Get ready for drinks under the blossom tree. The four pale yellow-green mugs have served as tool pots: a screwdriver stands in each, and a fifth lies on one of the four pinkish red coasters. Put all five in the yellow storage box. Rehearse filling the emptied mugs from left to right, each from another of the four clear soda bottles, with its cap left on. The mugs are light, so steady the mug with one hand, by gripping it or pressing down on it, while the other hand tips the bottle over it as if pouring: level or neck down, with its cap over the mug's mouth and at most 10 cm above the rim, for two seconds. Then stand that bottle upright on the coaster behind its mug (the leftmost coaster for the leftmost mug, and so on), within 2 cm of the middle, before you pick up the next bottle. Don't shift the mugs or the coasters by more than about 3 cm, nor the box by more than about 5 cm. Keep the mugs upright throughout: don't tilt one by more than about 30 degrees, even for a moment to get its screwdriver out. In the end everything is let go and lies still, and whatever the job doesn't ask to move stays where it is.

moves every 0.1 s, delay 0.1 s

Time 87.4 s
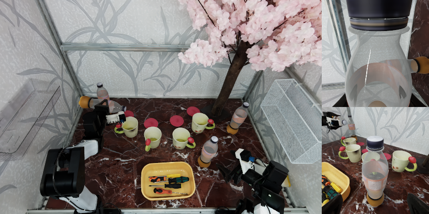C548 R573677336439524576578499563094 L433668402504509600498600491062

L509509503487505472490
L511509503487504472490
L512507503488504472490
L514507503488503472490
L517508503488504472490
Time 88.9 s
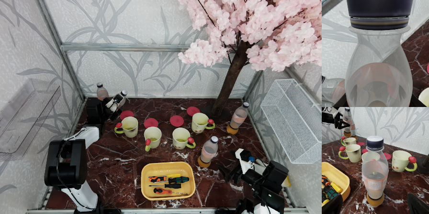C548 R573677336439524576578499563094 L445670411532525591577550460062

L513511528490510472490
L510508529492510473490
L505505521495507480490
L503505518496507483490
L503506516497507485490
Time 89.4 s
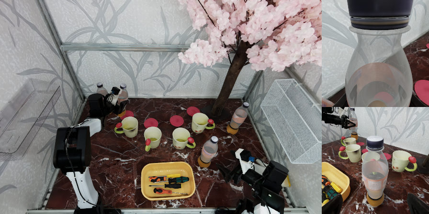C548 R573677336439524576578499563094 L449673421546522586584520450062

L502507519498507486490
L501511516498506488490
L501511511498505491490
L500511508499504494490
L499511506499503496490
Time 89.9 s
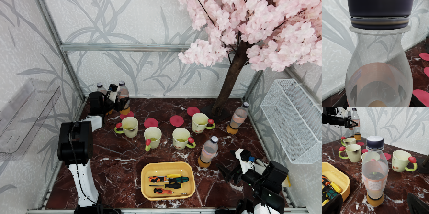C548 R573677336439524576578499563094 L450674427554517583583506445062

L498513506500503497490
L498516506499502497490
L497518506499502497490
L497516505
L497512504
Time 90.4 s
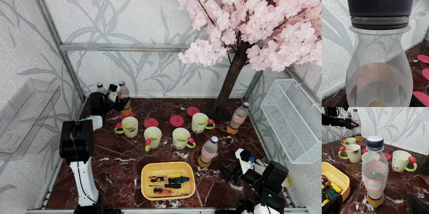C548 R573677336439524576578499563094 L451676428556515581582502443062

L497509503
L497508503
L497509503
L497509502
L498507501
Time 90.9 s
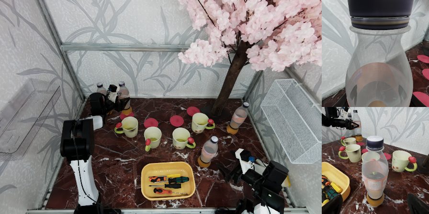C548 R573677336439524576578499563094 L450677429557514581582501443062

L500502500
hold
hold
hold
hold
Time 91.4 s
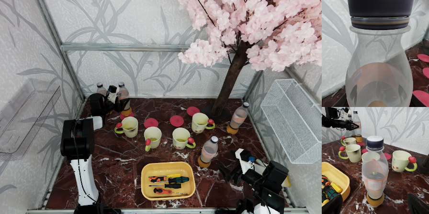C548 R573677336439524576578499563094 L450678429557514581582501442062

L500506500500498500490
L500511501500496500490
L500517501500495500490
L500523500499495500490
L500526498497496499490
L501524498497497499490
